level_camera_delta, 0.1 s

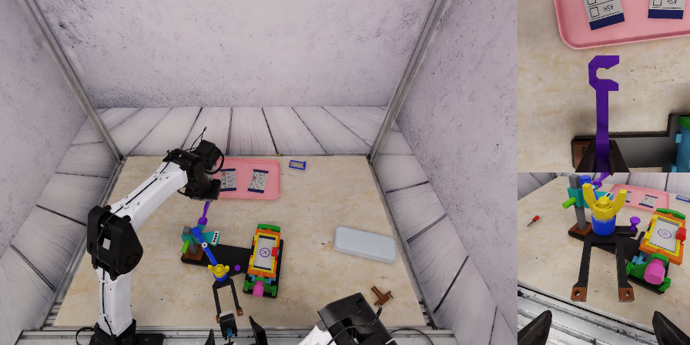R -66 737 150, -25 48 84, 96 -2 30, 89. L -168 735 539, 7 96 26, 99 -2 -17, 9. Camera 892, 0 75 66, 100 0 0

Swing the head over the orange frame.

R498502503500500500501 L500500500500500500492
